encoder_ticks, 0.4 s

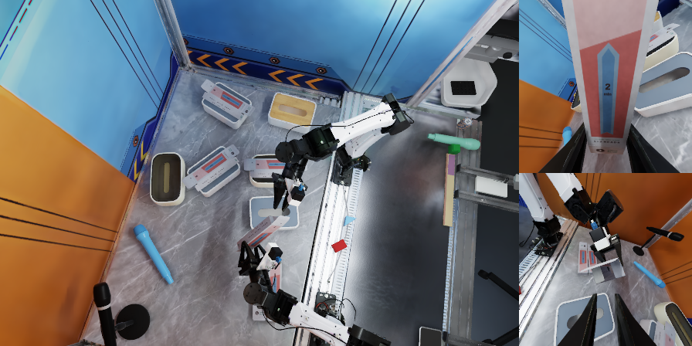R joints 34 72 65 -29 -40 -46, 230 -20 278, 16 88 -45, 94 -1 33, 24. L joints -13 72 32 17 46 59, 298 108 178, 45 -85 -27, -74 -18 -65, 48. Camera 250 190 1299, 6 -28 -96, -98 -20 0
2437,2865,2787,1718,1588,1526,24,1896,2863,2410,2237,2575,2723,48

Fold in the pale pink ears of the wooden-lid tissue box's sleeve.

2446,2816,2849,1639,1597,2154,52,1898,2865,2412,2230,2568,2726,36
